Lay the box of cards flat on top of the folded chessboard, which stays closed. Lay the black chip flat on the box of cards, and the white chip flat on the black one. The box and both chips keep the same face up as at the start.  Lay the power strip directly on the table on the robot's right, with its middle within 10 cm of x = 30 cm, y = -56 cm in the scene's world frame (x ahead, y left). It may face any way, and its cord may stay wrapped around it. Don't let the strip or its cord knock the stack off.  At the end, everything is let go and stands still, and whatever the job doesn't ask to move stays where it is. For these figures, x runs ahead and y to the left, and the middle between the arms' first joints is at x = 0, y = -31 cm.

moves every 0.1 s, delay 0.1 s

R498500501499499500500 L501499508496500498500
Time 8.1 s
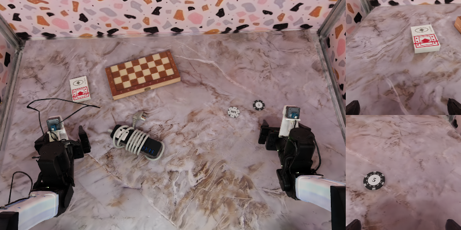C565 R582706340512549586599495490094 L414702332475542587597509523093

R496500502 L503499516493499497500
R494499504498498501493 L504496528489498495500
R492497507498497502493 L505497534486498493500
R489495510497496502490 L506504532482498492500
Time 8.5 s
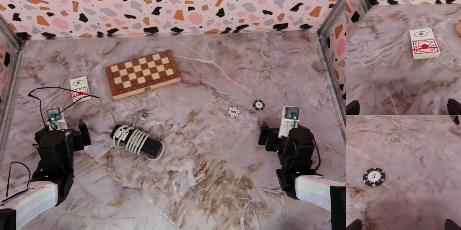C565 R581708339511552585599494490090 L414699339475547585597508524093

R487492513498495503494 L507509528480498492500
R485492513497494503491 L507513523478498492500
R484493512496494504493 L506512522478498492500
R484494511496494503491 L506510521479498493500
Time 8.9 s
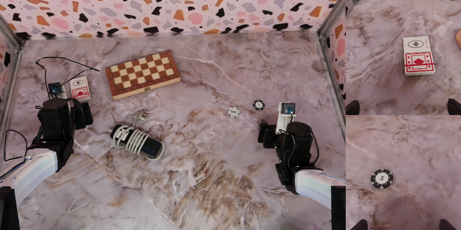C565 R578707342506555583600496495078 L416698352478560577597504525093

R485495510496494503495 L506510518481498493500
R489496507497496503500 L504510508485498495500
R491496507498497502500 L503510505486498495500
R492497506499497502500 L502509504487498496500
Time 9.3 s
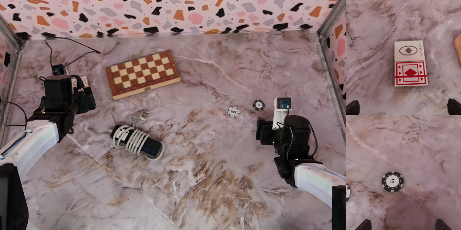C565 R575707343501559581600498500072 L418698360481572567597502525093

R492495507499497502500 L502505509489498496500
R493495508500498502500 L502503508491498497500
R494495508500498501494 L502504505492499497500
R494495507500498501494 L502504504493499497500
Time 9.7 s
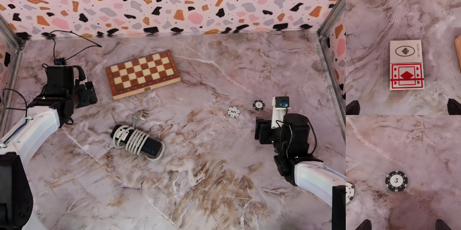C565 R574707344499561580600499502071 L419699363483578560596501526093

R495495507 L501503505493499497500
R495494507 L501502506494499498500
R495494507 L500501506495499498500
R495495507 L500502502496499499500
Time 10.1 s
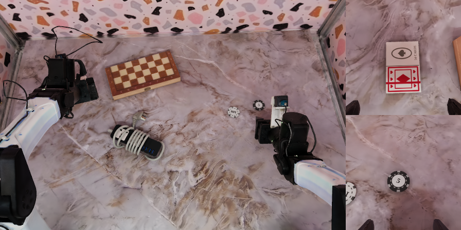C565 R573707344499561579600499502066 L420699366484581556597500526093

R496495507 L499503500497499499500
R497494507 L499503499497499499500
R498493507 L499502500
R498493507 L499501501
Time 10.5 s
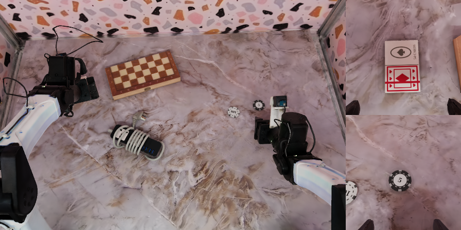C565 R572707344498562579600499503066 L420699366485583554597500526093

R498494506 L498500502
R498498503 L498500502
hold
L498501500
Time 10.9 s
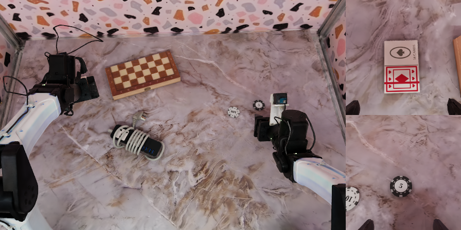C565 R572706346498561580600500503066 L420699366485583553596500527093

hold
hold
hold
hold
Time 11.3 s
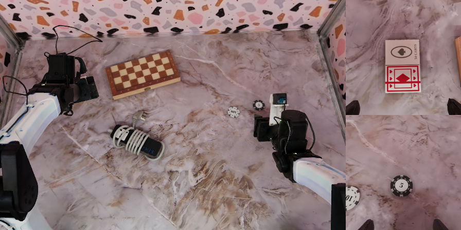C565 R572706346498561579600500503066 L420700366485584553596500527093

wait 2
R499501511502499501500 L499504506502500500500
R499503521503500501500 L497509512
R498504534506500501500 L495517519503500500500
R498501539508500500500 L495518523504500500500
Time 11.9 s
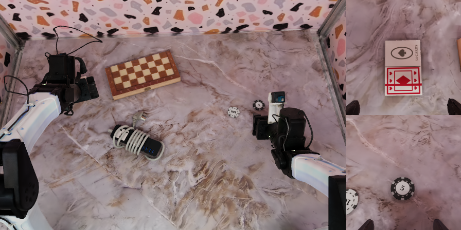C565 R571708349497561579600500504066 L419702367485584552596500528093

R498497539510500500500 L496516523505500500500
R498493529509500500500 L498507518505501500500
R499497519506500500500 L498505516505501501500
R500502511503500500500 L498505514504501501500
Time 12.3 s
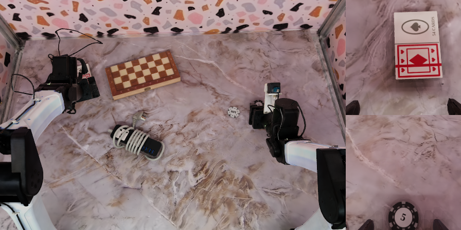C565 R571711359496558582600501504066 L417709371485584552596499529093

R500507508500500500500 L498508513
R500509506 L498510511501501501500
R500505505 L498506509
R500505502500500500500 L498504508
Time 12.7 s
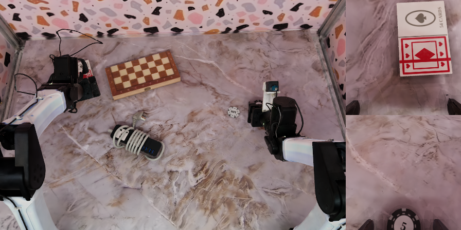C565 R570713361496558581600501504066 L417713374485584553596499529093

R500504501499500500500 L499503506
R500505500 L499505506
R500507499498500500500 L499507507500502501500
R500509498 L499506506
